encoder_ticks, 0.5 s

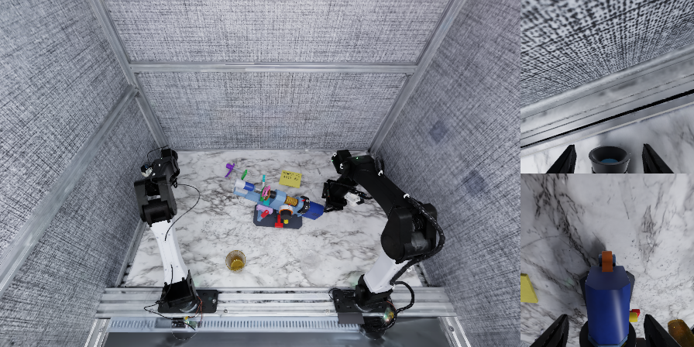R joints 10 101 85 -72 -15 105, 318 -206 137, 1 25 -97, -100 9 1, 61. L joints 16 136 107 -46 -34 -49, 462 533 33, 6 60 -80, 94 -30 -15, 55. Camera -132 55 878, 63 0 -78, 0 -100 0
2157,3191,3016,1233,1878,3245,61,2230,3600,3265,1526,1660,1488,55

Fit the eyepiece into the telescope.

2157,3191,3016,1233,1878,3245,62,2231,3603,3248,1542,1675,1490,55
